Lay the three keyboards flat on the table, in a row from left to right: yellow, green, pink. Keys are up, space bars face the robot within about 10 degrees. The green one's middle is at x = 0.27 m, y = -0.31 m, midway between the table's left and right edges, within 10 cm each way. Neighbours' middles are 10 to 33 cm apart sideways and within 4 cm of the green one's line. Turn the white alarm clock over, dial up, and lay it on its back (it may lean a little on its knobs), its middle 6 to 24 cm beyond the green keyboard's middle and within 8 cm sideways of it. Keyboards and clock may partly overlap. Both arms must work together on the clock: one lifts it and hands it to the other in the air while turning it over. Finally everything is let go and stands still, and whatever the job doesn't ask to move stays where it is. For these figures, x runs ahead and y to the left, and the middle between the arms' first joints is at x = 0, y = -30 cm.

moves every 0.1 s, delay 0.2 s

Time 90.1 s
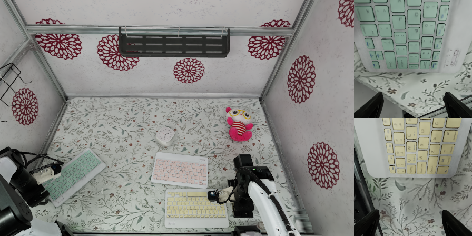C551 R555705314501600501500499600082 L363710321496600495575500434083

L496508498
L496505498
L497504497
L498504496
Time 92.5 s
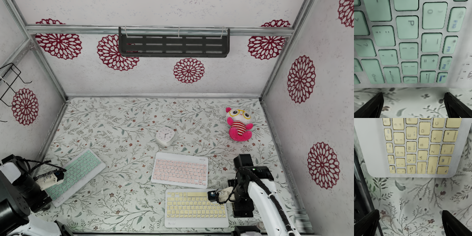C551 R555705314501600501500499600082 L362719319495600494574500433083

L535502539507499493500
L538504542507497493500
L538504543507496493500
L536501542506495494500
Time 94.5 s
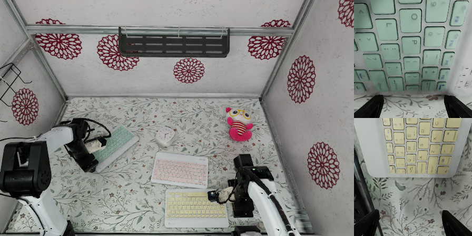C551 R555705314501600501500499600082 L397719360497600497574500433082

L504480503503498497500
L501474501504498497500
L501475500504499498500
L500477501505499498500
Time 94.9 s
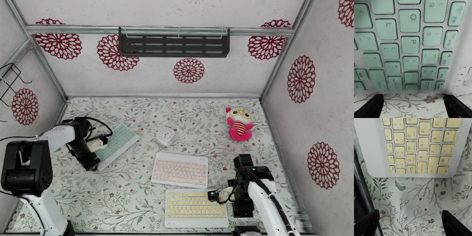C551 R555705314501600501500499600082 L398718361498600497575499434082

L500483502504499498500
L501489503503500498500
L502492503503500498500
L503494503503500498500
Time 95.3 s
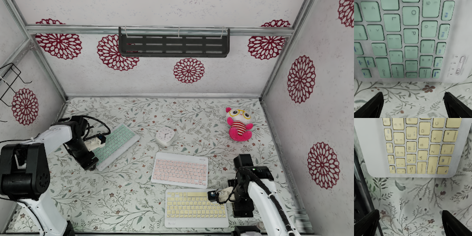C551 R555705314501600501500499600082 L398715360498600498576500435082

L500500500500500500500
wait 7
R500501500 L500498500
R500502500 L500496500
R500507500 L500489500
R500513500 L500482500
R500520500 L500477501501500500511
R500524499 L500473504502500500511
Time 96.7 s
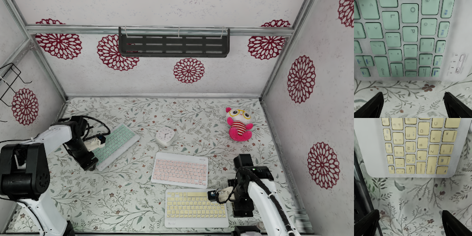C551 R555705314501600501500499600082 L398715359498600497576499435082

R500522501 L500476504503500500507
R500518502 L500479503
R500512503 L500484503
R499508502 L500486503
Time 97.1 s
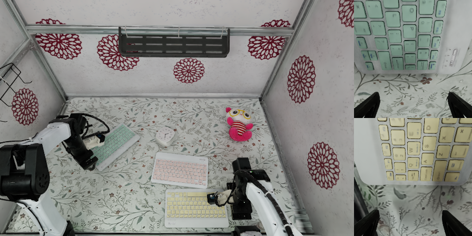C551 R555711314501600500500500600082 L398711359498600496576498435093

R499505501 L500486505503500500500
R500504499 L500487506504500500500
R500504498 L500487506504500500500
R500504497 L500489505503500500500
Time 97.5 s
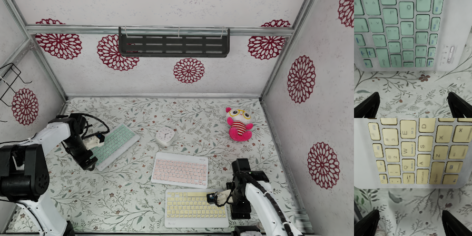C551 R555713315501600502500498600082 L398710358498600495576498435093

R500504497 L500493503
R500502498 L500497501
hold
hold
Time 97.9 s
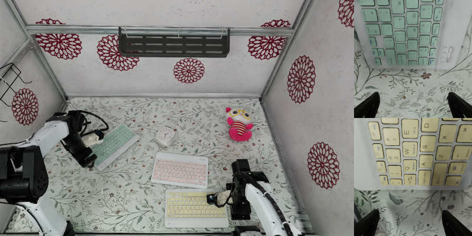C551 R555714314501600501500499600082 L398707360498600498576500435093

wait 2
R499501500
R500504500
R500509500
R500513500
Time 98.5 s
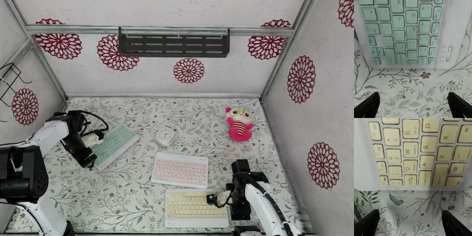C551 R555714314501600501499499600082 L398707360498600497576500435093

R500515501
R500516503
R498515505
R496509505
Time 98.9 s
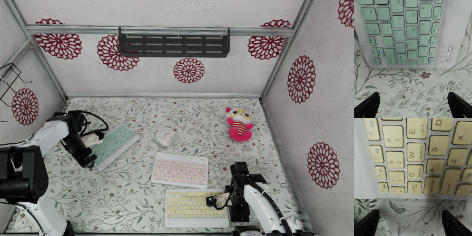C551 R555718313501600499499501600082 L398707360498600497576500435093

R490512504
R485510503
R474506502501503502500
R464503502501505505500
